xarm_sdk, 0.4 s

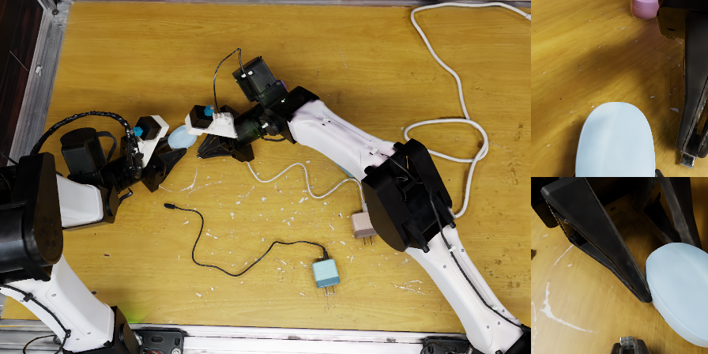R 368 194 15, -27 81 -52, 96 25 -11, 9. L 378 256 17, 64 -64 -42, -70 -71 0, 38. Camera 49 59 793, 33 2 -95, 3 -100 -1
right.set_servo_cartesian([367.6, 193.8, 15.4, -168.2, -58.1, 94.5])
right.set_gripper_position(84)
left.set_servo_cartesian([377.9, 255.6, 17.5, 179.7, -65.3, -44.5])
left.set_gripper_position(342)

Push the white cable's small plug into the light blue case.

right.set_servo_cartesian([364.6, 192.4, 25.4, -167.5, -57.8, 86.9])
right.set_gripper_position(25)
left.set_servo_cartesian([377.7, 255.4, 17.5, 179.6, -65.4, -44.5])
left.set_gripper_position(279)
